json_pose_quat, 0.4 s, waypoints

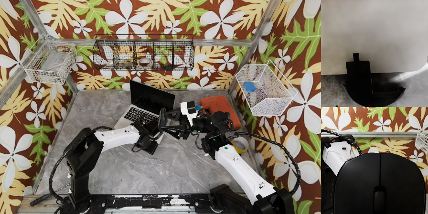R 212 -60 384, 4 99 13, 100 -4 0, 56. L 270 19 31, 16 -8 -98, -46 -89 0, 64. Camera -119 -42 885, 62 -1 -78, -1 -100 0
{"right": {"position": [0.212, -0.060, 0.384], "rotation": [0.523, -0.475, -0.457, -0.540], "gripper": 0.056}, "left": {"position": [0.270, 0.019, 0.031], "rotation": [0.019, 0.967, -0.238, 0.086], "gripper": 0.064}}

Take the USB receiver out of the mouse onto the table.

{"right": {"position": [0.213, -0.060, 0.384], "rotation": [0.526, -0.474, -0.459, -0.537], "gripper": 0.015}, "left": {"position": [0.259, 0.015, 0.121], "rotation": [0.144, 0.914, -0.310, 0.217], "gripper": 0.057}}
